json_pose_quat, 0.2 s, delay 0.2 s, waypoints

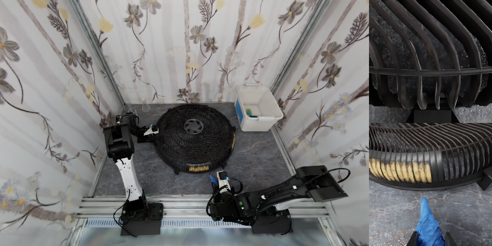R 105 -63 75, 78 26 -57, 22 -97 -14, 27. L 418 310 25, 6 -53 -85, -99 -11 -1, 27. Camera -127 88 870, 62 0 -78, -3 -100 -2
{"right": {"position": [0.105, -0.063, 0.075], "rotation": [0.112, -0.884, -0.068, -0.449], "gripper": 0.027}, "left": {"position": [0.418, 0.310, 0.025], "rotation": [0.184, 0.714, -0.643, 0.208], "gripper": 0.027}}

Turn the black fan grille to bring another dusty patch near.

{"right": {"position": [0.104, -0.064, 0.074], "rotation": [0.114, -0.884, -0.069, -0.448], "gripper": 0.000}, "left": {"position": [0.410, 0.300, 0.019], "rotation": [0.211, 0.693, -0.657, 0.208], "gripper": 0.000}}
